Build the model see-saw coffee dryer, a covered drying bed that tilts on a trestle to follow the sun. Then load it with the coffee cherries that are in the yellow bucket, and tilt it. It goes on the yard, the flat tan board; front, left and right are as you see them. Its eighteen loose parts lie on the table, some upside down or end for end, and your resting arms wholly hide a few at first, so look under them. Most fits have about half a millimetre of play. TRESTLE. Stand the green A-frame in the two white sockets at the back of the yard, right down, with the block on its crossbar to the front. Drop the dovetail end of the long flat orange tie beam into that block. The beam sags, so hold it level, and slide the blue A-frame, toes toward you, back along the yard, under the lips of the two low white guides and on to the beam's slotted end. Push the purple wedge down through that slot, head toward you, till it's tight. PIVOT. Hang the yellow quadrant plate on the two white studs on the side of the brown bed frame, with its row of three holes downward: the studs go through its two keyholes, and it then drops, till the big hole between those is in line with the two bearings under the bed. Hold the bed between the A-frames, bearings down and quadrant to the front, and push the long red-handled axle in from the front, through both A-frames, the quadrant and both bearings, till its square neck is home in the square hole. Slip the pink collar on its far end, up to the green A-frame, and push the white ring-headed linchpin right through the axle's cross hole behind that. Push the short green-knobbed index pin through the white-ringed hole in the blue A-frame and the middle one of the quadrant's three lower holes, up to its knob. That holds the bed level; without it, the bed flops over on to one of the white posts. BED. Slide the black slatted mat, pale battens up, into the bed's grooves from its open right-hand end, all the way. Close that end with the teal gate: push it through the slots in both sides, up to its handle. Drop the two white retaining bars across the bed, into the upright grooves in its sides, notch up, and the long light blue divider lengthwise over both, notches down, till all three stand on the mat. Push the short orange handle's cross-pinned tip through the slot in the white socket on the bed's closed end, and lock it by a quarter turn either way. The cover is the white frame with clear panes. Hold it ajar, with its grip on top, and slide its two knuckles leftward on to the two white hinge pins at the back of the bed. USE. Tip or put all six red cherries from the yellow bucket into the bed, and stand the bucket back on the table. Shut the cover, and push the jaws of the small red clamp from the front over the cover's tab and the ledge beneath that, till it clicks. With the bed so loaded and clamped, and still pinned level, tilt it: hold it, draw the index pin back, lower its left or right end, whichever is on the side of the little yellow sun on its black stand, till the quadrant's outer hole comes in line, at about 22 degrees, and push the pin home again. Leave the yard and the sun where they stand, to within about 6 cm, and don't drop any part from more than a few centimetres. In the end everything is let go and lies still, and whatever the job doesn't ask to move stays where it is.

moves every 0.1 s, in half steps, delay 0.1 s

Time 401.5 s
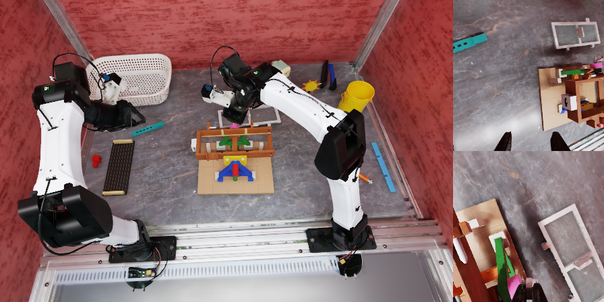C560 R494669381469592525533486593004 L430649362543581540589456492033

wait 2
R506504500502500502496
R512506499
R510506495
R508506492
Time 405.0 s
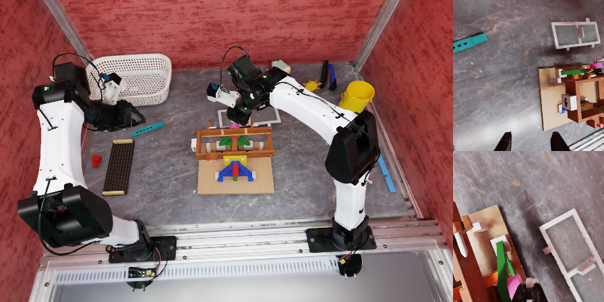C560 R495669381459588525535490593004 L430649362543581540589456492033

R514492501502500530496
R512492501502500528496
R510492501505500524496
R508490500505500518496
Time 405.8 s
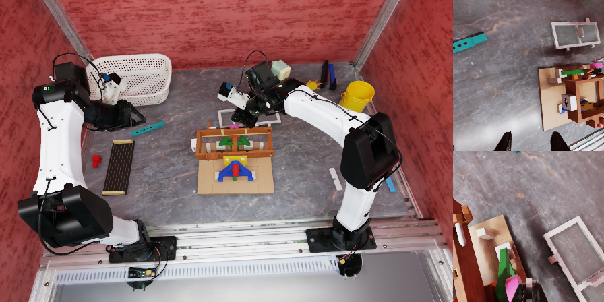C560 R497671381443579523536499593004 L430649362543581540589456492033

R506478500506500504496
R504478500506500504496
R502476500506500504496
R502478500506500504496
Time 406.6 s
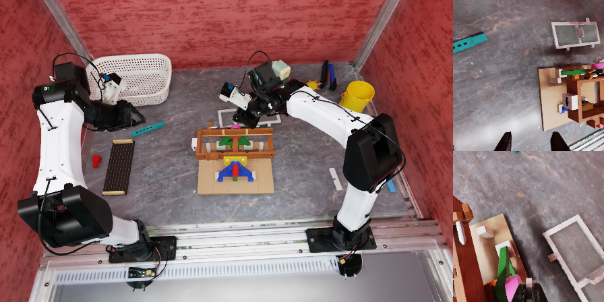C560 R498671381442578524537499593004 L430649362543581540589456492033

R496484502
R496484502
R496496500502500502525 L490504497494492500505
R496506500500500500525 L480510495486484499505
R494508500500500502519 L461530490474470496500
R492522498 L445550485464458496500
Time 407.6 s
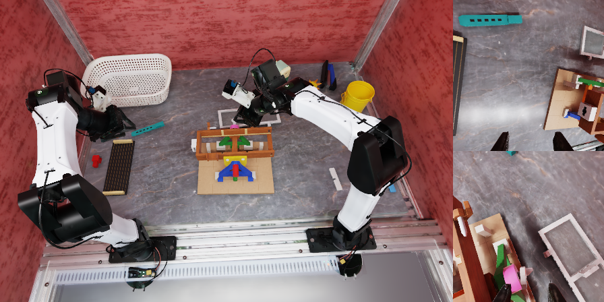C560 R501667381443578527539496592028 L419658358535587534585455527037

R521478479496494500500 L422598433440424498500
R522472475494494500500 L424594427442424501500
R530464474492494504500 L431588422446422503500
R534454472491496510500 L433584418448422503500
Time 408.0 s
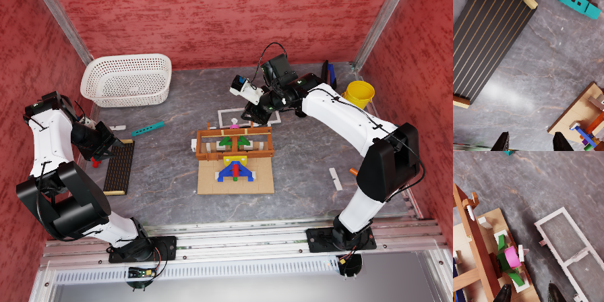C560 R506662379444578529541496591028 L409671350529593521569464563037

R550450471487502513500 L441578416450422505500
R562450468483506515500 L447574415452422505500
R586462467473518516500 L457566421458426506500
R604474468463528516500 L464560428464428506500
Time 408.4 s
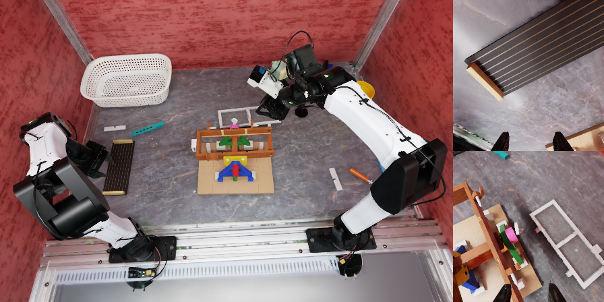C560 R519650376443576532548499588028 L399683338523597509535483592037

R620486469455540517500 L473556440472436506500
R626494467447550517500 L481552451478444507500
R622498469445558521500 L488546463484456507500
R614498471447562523500 L491542475488468507500
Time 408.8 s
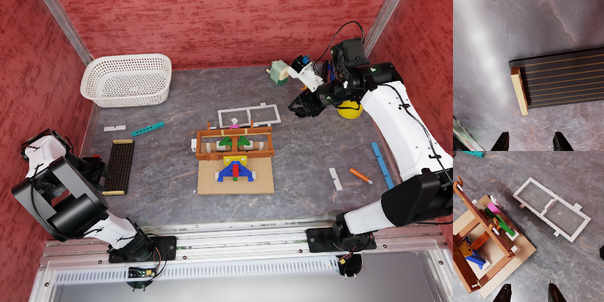C560 R544645374448578535569514571028 L396692330521598504505495600037

R598500476451560523500 L493526484492480508500
R583502479455556523500 L495514488494488508500
R561512488463548524500 L495506488494492506500
R549522493469542524500 L497504486494494504500
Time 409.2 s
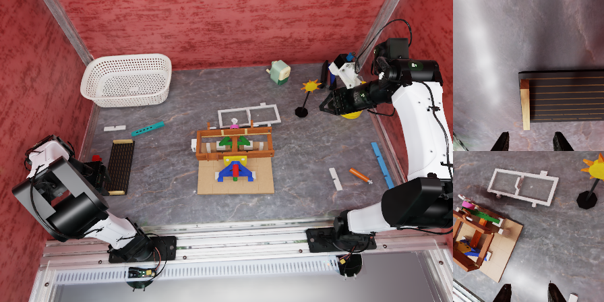C560 R564643370455581537587530538028 L395696329519598504496497600037

R526534500477528521500 L501502484492496504500
R510544503481518519500 L501502482492496502500
R494540506485508515500 L503500484492498502500
R489526511491502514500 L503500488
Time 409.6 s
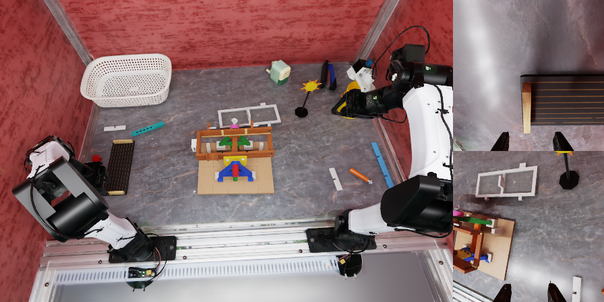C560 R571646368458583537591538519028 L395697329518598503494498600037

R487514515497498512500 L505498490
R487512515497498510500 L504500492
R485514515497498510500 L504500494
R485514513497498510500 L504500498
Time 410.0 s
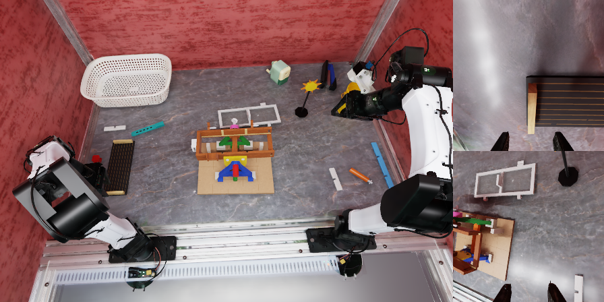C560 R572647368458583537591539517028 L395696328517599502494500600037

R487514511495496510500
R491512510496498508500
R494510508496498504500
R498506504
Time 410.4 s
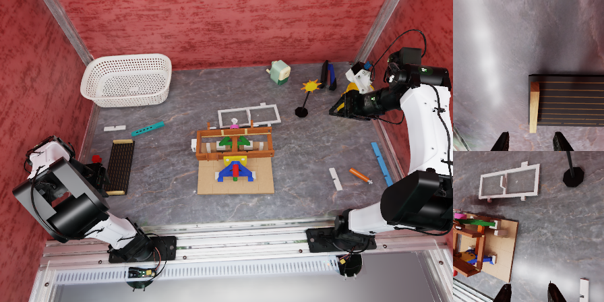C560 R570648370454582536589542517028 L395696327517598501494500600037

hold
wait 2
L502516502
L504526504
L504530504
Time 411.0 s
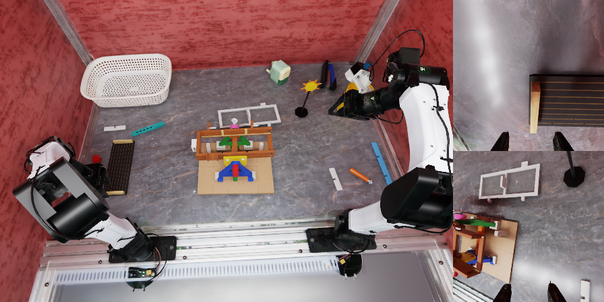C560 R570649370454581535589543517028 L396697327518598501494501600037

L499530510
L497528512
L497530512
L497522512
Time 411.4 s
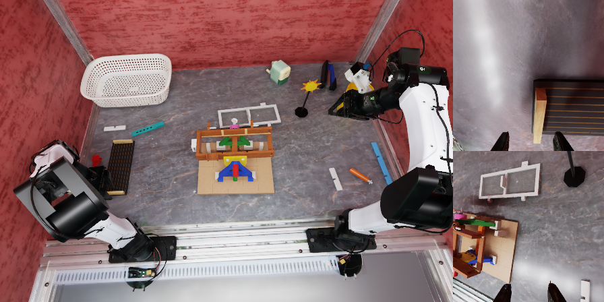C560 R570649370454581535589543517028 L397700326518598500494501600037

L497522512
L497522512
L497522510
L500520508
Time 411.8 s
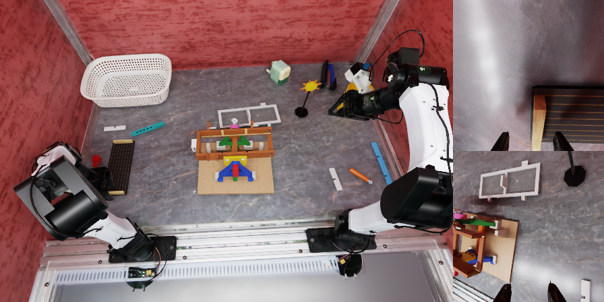C560 R570649370454582535589543517028 L397703327518598500493501600037

L497518510
L498514508
L498512508
L498510508
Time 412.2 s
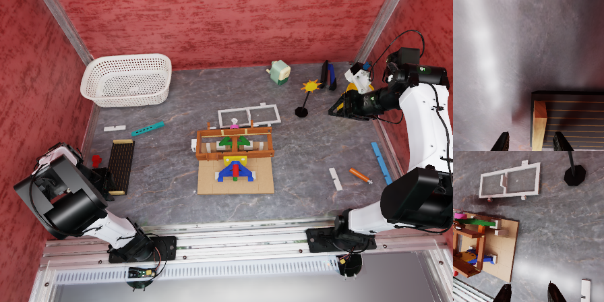C560 R570649370454582535589543517028 L397704327517598501493500600037

L498508508
L500508506
L500508506
L500506506
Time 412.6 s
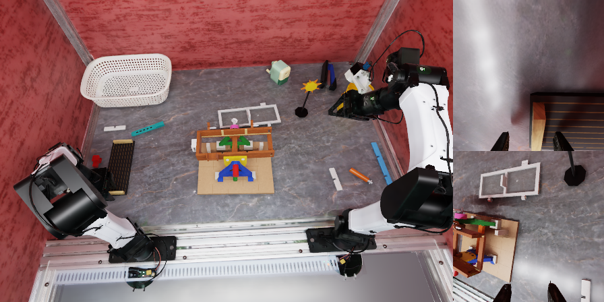C560 R570649370454582535589543517028 L397704327517598501493500600037

L500504504
L500502502500500500463
L500502500500500500463
L500500500500500500484
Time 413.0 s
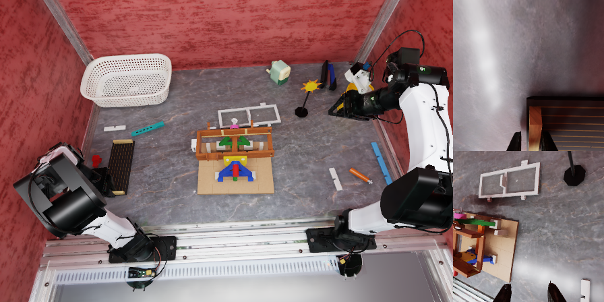C560 R570649370454582535589543517028 L396705328517599501493500600012

L500500500500500500493
L500500500500500500493
L500500500500500500493
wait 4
R490484507500500500509 L500494500
R479468513500498498509 L500490500
R448466539506500494505 L500484500
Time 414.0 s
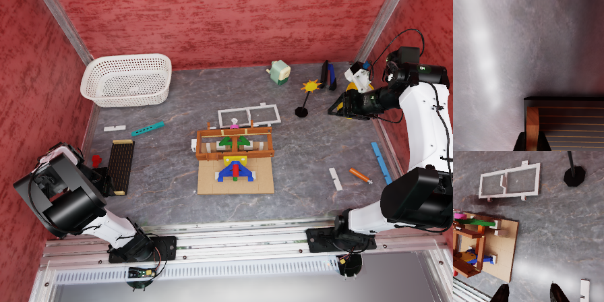C560 R570648371454582535589542518035 L396705328517599501493500600007

R425476556508504492500 L500478498
R401490578516510493500 L500472500
R396492602527518492500 L500466500
R391484618541526492500 L500456502
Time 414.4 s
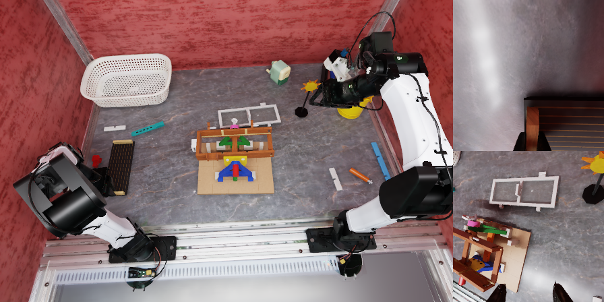C560 R555644377456582536589537525037 L397705327518598500493501600007

R384472625553528493500 L498448506
R379460623564530494500 L495438524510508507493
R377454617572532494500 L494432538515516511493
R378452601577532489500 L495426558523526515493
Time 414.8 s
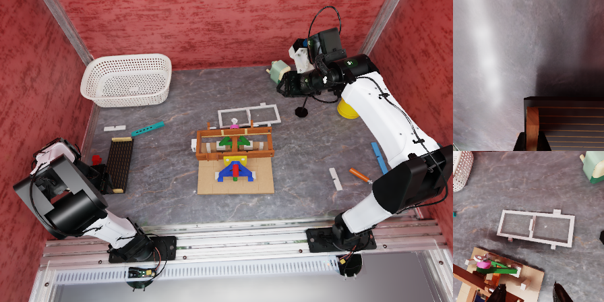C560 R532643390462575554592526530037 L397700329518598500495500600007

R383456585577534485500 L498424570527534518493
R400466566574534476500 L505418586531546520493
R415472551572534472500 L512416599535552522493
R441482547562532468500 L524412610537560524493
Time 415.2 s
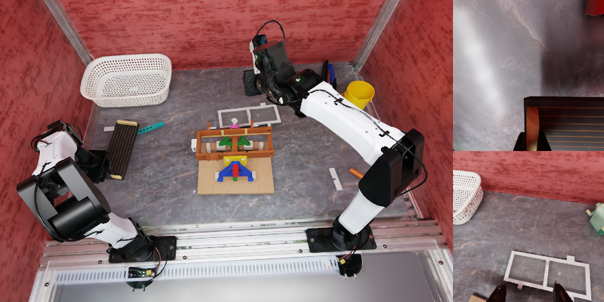C560 R508640397472557577595506531037 L397691340510599508513490599007

R457490544554530465500 L529410616539564526493
R483496551540526472500 L539406625540566528493
R499492556531522482500 L545408627542566531493
R511474549524518493500 L554412631542566533493
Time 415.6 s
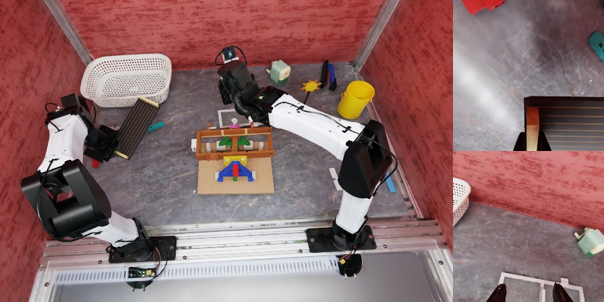C560 R497645401486544589595482524037 L405680356506598521545478587007

R514464533520514503500 L560418636542566535493
R515464523516512505500 L570420642544562537493
R513470519512510507500 L577418647546560537493
R513474517510508507500 L588416645550554535493
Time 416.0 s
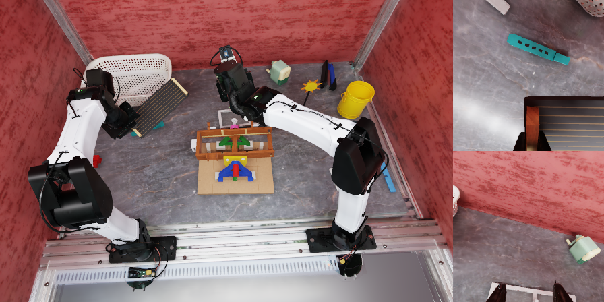C560 R497644404491540591595477520037 L418671374503593535575475561007

R511478517510508507500 L592412646554548533493
R511486513508506504500 L590416634554540529493
R508490508506504502500 L589416627555534525493
R502496504 L577422615553526519493
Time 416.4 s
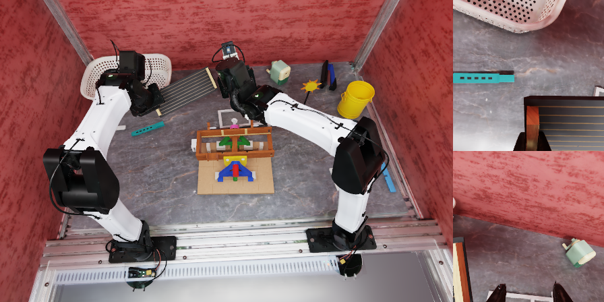C560 R498641406492536593596479516037 L435664391503586550591477534007

L570426604551520515493
R500506498 L547440585545514511493
R500506498 L532450570540508508493
R500506498 L513452555534504504493
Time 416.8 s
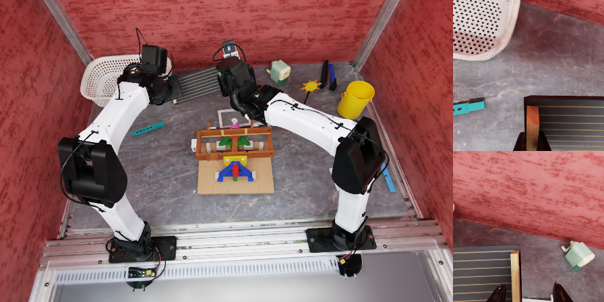C560 R498640406493534594597479515037 L447661401504579562596480519007

R500508498 L504456542526502504493
R500508498 L500464534522500501493
R500508498 L500468528518500501493
R500506498 L500470526518500501493
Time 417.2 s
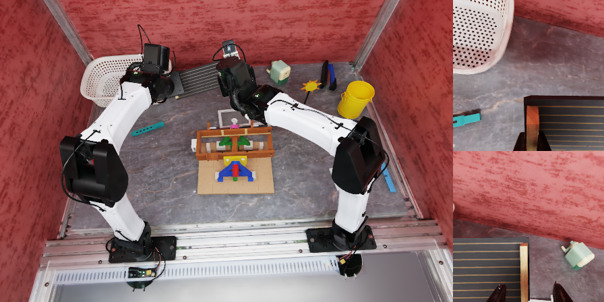C560 R498640406493534594597479515037 L448659404504575566596480518007

R500506498 L501470524516502501493
R500508498 L501474522514502501493
R500506498 L501478516510500501493
R500504498 L499484512508500500493
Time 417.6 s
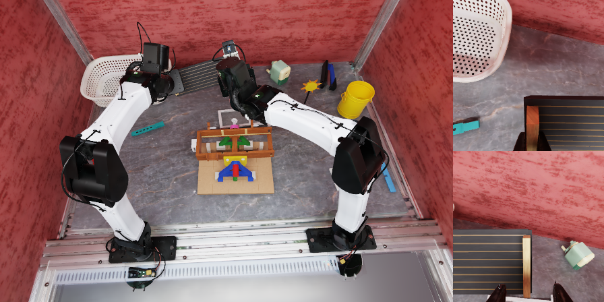C560 R498641406493535594597479515037 L448657407504572569597479516007

L500488506
L500490504
L500494502
L500496500
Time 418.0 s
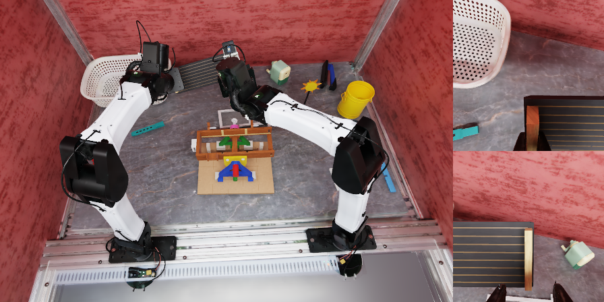C560 R498641406493535594597479515037 L448656408504570571597479515007

L500496500
L500496500
hold
hold
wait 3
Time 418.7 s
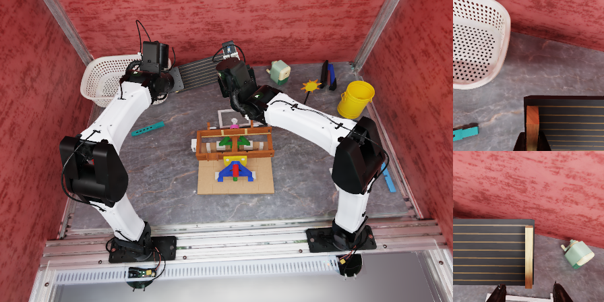C560 R498641406493535593597479515037 L448656408504570572597479515007

hold
R497504518
R496508530502500502500
R496510538
R494504542
R490490537506498506500
R488480531508498508500
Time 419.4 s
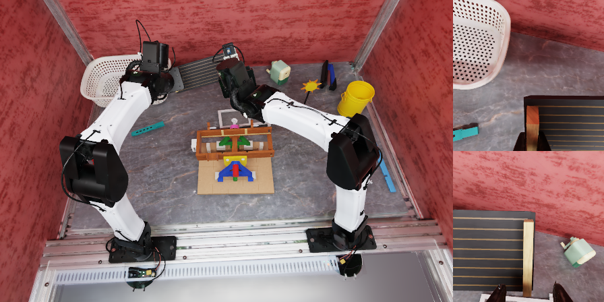C560 R499646410495538592596476515037 L448656408504570572597479515007

R488478529508498508500
R488482529508498506500
R490484525506498506500
R493486522506498506500
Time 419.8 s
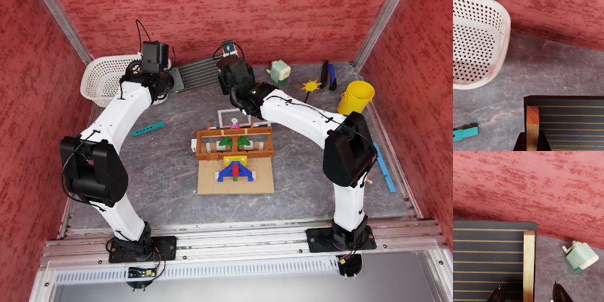C560 R499646413494537593596477515037 L448656408504570572597479515007

R493484522506498506500
R491480517506498506500
R491480515506500506500
R491480512506500506500
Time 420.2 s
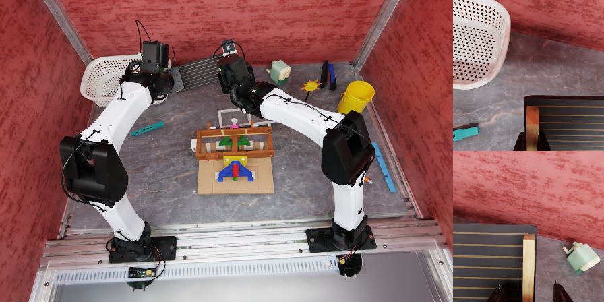C560 R498647414494537593596477516037 L448656408504570571597479515007

R491482510506500506500
R491484510506500506500
R493484510506500504500
R491484510506498504500
R494484508506498504500
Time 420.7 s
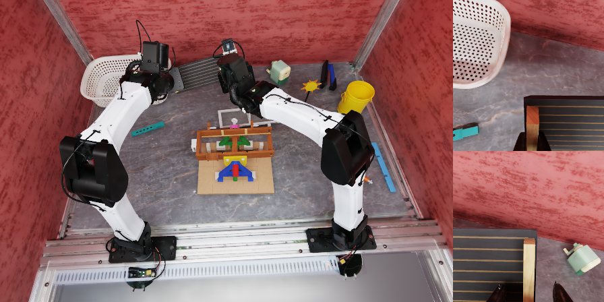C560 R498646415493536593596478516037 L448656408504570571597479515007

R496488506504500504463
R498492504502500502463
R500496502500500502483
R500498500500500502492
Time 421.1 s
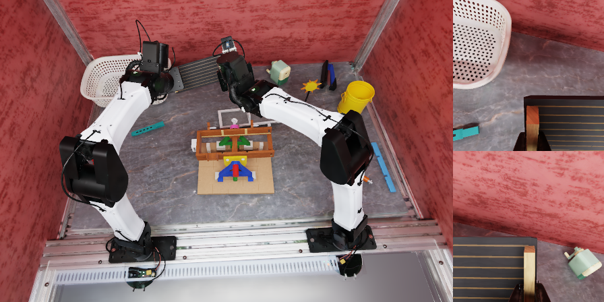C560 R497645416492534594596479516008 L448656408503570571597479516007

R500500500500500502492
R500500500500500502492
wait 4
L500500500500500500525
L500500500500500500525
L500500500500500500519
hold
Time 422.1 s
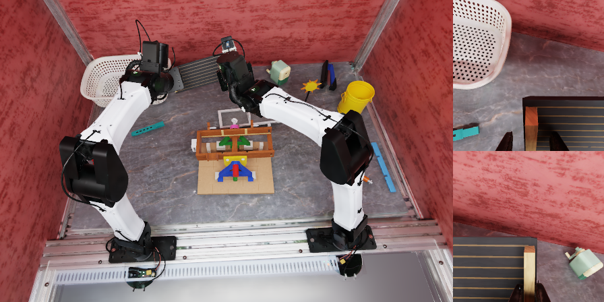C560 R497645416492535593596479516008 L448656408503570572597479516031

L501492490
L501484482
L500474472
L498464462
L495454448
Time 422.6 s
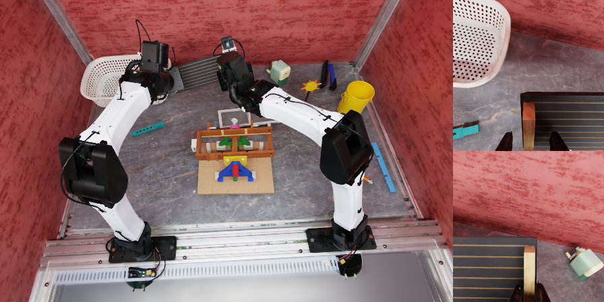C560 R497645416492535593597480516008 L448654407504570572597479515031

L492450437498500500500
R515492515498498500492 L473470420486508501500
R528484530494496502492 L451492407474514500500
R543490547492492506492 L432526390460526496500
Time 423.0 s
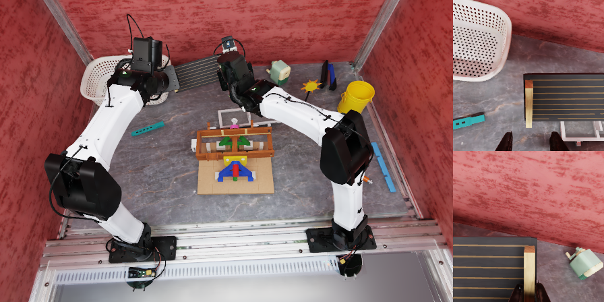C560 R498645417492535593597480516008 L447646399505569572597478513031

R551496555490488507492 L419552377450534491500
R549514551488484507492 L436556362449542481500
R543522545486480507492 L461552349452548471500
R538522538488478507492 L491534355460546466500
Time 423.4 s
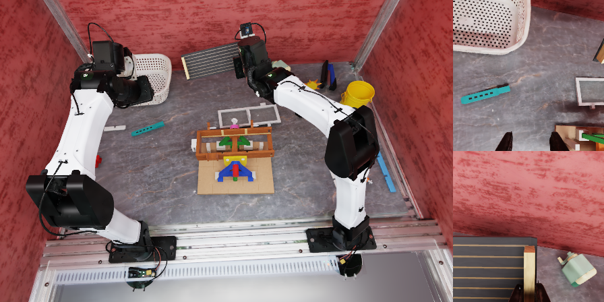C560 R510643427489537592598486517008 L431648384514580558597476509031

R536520534487476509492 L510516366470540462500
R538518530489474509492 L525504389480534465500
R540518528491474510492 L530500408486526469500
R543516523493474510492 L526504435489520477500
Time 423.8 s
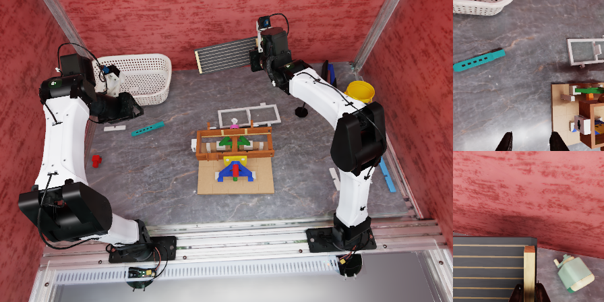C560 R519645433483540590597493522008 L427649369531583546594465499031

R543516519493472510492 L525508457491514483500
R543514513496472508492 L520510471491510487500
R546510507498472508492 L515512477491506489500
R548504501500472508492 L511512479492504492500
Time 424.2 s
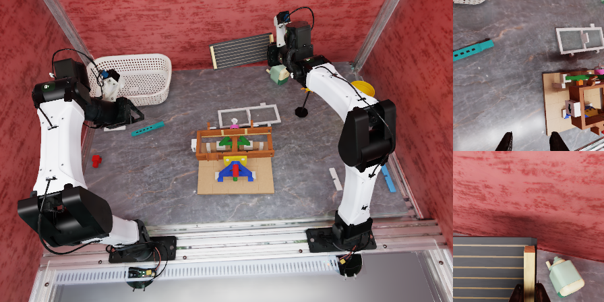C560 R532646439474541587596500529008 L429648364539582542591459493031

R550498495501470510492 L509512483492502492500
R553484489505470510492 L507510484492502494500
R555472483510470509492 L507504490496502496500
R556460473512470509492 L504500494
